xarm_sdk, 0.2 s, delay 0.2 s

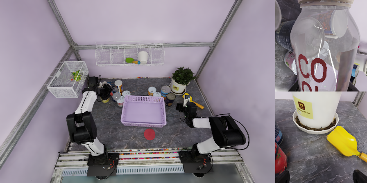R 383 -317 72, 89 -16 -43, -13 -99 9, 89. L 435 272 181, 56 -45 -69, 40 -58 71, 55. Camera -120 78 876, 62 -1 -78, -2 -100 0
right.set_servo_cartesian([382.5, -317.3, 72.0, 168.4, -63.7, 2.8])
right.set_gripper_position(850)
left.set_servo_cartesian([435.0, 272.1, 181.0, 134.6, -8.1, 42.9])
left.set_gripper_position(525)

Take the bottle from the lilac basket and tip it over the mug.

right.set_servo_cartesian([382.6, -317.3, 72.0, 168.4, -63.7, 2.8])
left.set_servo_cartesian([449.9, 264.9, 208.1, 124.7, -32.0, 36.3])
left.set_gripper_position(133)
